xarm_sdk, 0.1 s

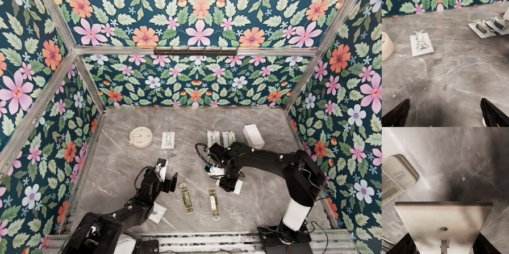R 221 -122 57, -8 -13 -99, 86 -51 0, 66. L 292 161 84, 79 -37 -48, -42 -91 1, 91. Camera -108 106 923, 61 -8 -79, -11 -99 2
right.set_servo_cartesian([220.8, -122.3, 56.8, -180.0, 8.4, 59.3])
right.set_gripper_position(615)
left.set_servo_cartesian([292.2, 161.2, 84.1, 178.9, -61.1, -24.0])
left.set_gripper_position(846)

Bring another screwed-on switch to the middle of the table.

right.set_servo_cartesian([241.6, -101.9, 57.4, -179.6, 10.2, 63.4])
right.set_gripper_position(234)
left.set_servo_cartesian([292.2, 161.2, 84.2, 179.0, -61.2, -24.1])
left.set_gripper_position(850)
